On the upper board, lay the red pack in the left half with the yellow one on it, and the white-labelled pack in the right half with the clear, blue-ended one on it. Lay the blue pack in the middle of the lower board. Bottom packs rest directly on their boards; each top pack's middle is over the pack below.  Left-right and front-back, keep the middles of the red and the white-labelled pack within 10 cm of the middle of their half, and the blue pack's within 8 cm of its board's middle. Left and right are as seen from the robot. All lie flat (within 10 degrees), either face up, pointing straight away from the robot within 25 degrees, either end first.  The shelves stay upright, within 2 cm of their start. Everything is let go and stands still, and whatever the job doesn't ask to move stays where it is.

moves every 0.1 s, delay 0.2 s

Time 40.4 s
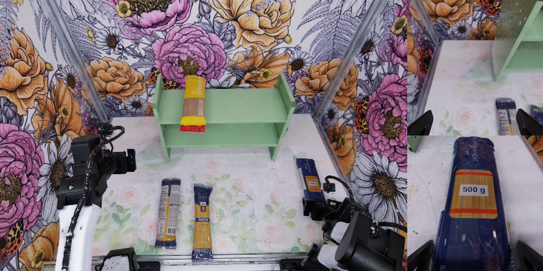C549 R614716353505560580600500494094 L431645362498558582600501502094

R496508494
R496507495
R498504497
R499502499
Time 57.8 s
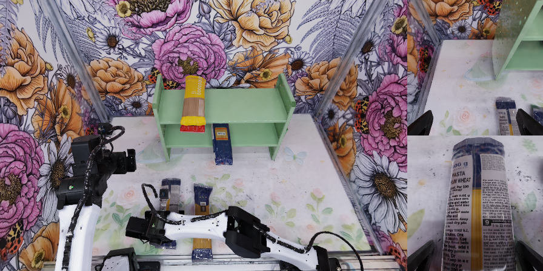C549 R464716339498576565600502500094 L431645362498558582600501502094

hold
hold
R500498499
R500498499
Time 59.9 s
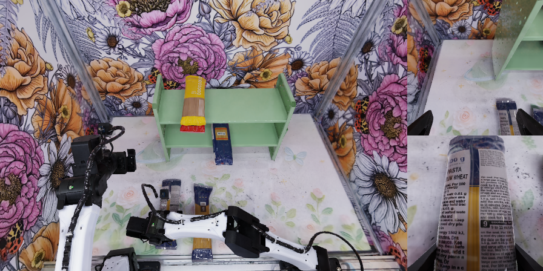C549 R466716338501578562600497501074 L431645362498558582600501502094

R534405496508502508490
R540408495509502508490
R545413497509503508490
R551419500510504506490
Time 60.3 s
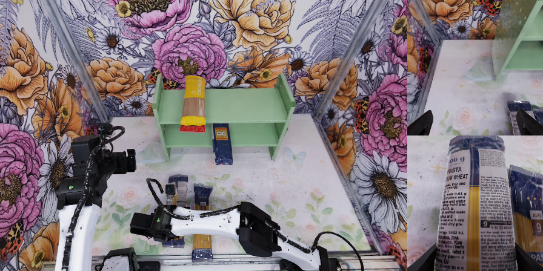C549 R474702337504579561600495501074 L431645362498558582600501502094

R555420504510505505490
R557419507510506505490
R560418511510506505490
R563419512510507504490
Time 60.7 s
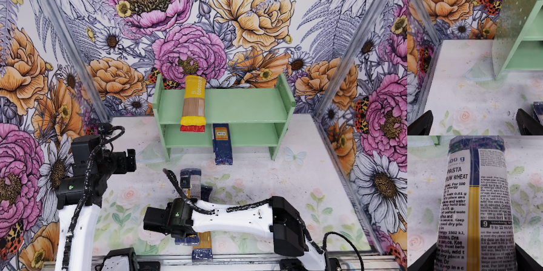C549 R488685334504579562600496499074 L431645362498558582600501502094

R567422519510507503490
R569426524510507502490
R568432532510506501490
R567436538509504499490
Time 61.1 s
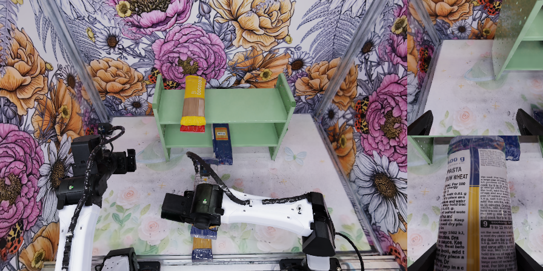C549 R503667335504579562600500494074 L431645362498558582600501502094

R562444545509501499490
R556449550509499499490
R541456544509496501490
R528463536508495502490
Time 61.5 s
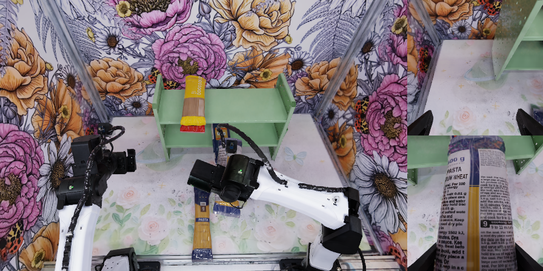C549 R521654347510578562599498487074 L431645362498558582600501502094

R512470520507494504490
R502474509507494506490
R498473504508496507490
R499473504509498508490
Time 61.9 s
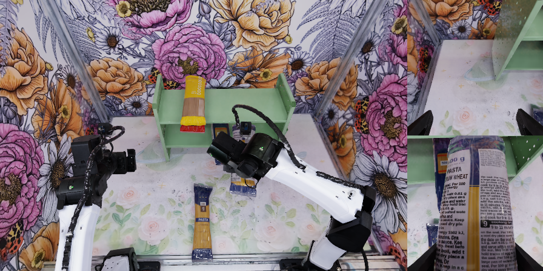C549 R531650358513578562599493488074 L431645362498558582600501502094

R500472504510499508490
R500472504510500509490
R501474504509500508490
R502479503507501506490
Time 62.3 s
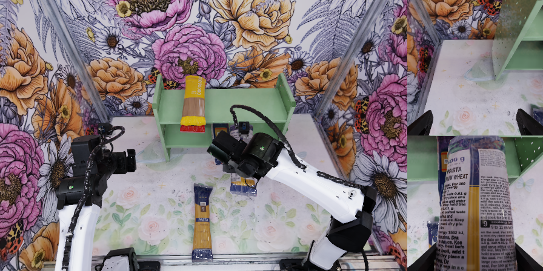C549 R530649358511578562599493491074 L431645362498558582600501502094

R502487503505501503490
R501496503503501500490
R500502503
R500503502
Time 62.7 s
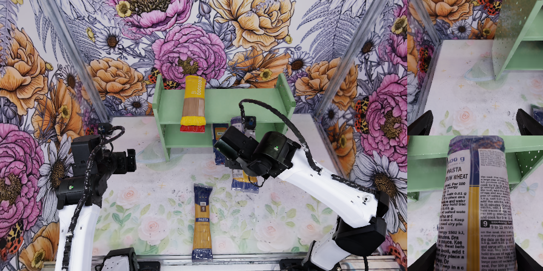C549 R531643358505574567600502491074 L431645362498558582600501502094

R500504502
R500504501
R499505501
R499505500
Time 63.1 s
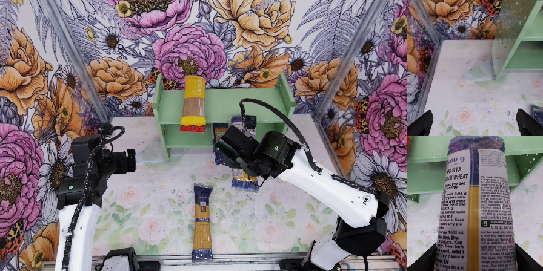C549 R531642359505573568600502491074 L431645362498558582600501502094

R499505500
R499505500
R499504500
R499504500
R499503500
R499503500
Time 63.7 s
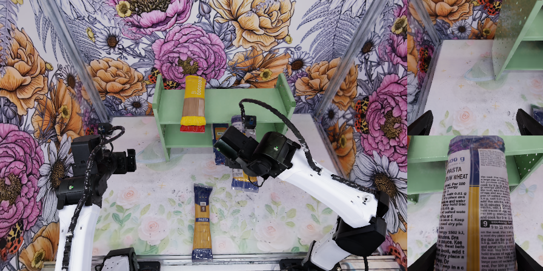C549 R531642359505573568600501491074 L431645362498558582600501502094

R499502500
hold
hold
hold
hold
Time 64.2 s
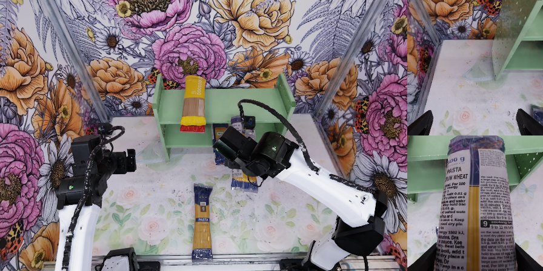C549 R531643359506573568600500491074 L431645362498558582600501502094

R505498511
R511495522
R516493540500497500490
R521492554500496501490
R517491561500493503490
R511489564501490505490
